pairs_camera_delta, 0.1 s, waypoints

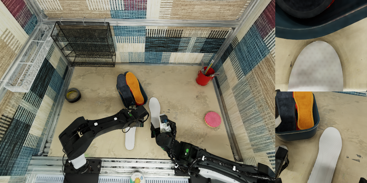R 120 168 766, -20 -52 83, 97 -22 9, 85. L -32 186 897, 2 19 98, 100 3 -3, 92. Camera 910, -1 -49 -87

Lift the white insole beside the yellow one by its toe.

R: position x=+0 y=+0 z=+1 rotation rx=-0.4 ry=-0.3 rz=-0.3 grip=+1 | L: position x=-7 y=+8 z=+17 rotation rx=-0.7 ry=-0.1 rz=+1.6 grip=+1
